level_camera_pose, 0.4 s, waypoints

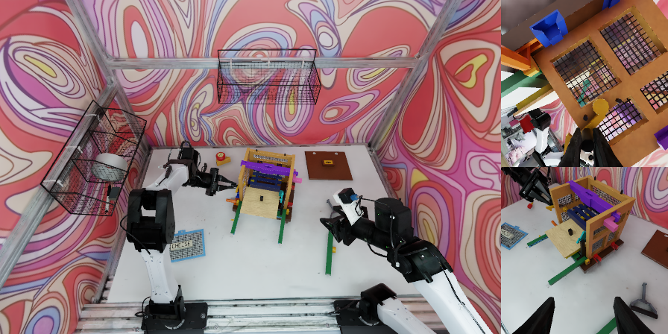R 233 646 341, -56 51 65, 77 1 64, 57. L -73 747 520, 90 43 7, 19 -54 82, 10. Camera 905, 0 77 63, 100 1 0
R558661335444551565577501564057 L482687380590543507519446582010

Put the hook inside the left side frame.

R558661335444551565577501564056 L481687380589545508519446582000
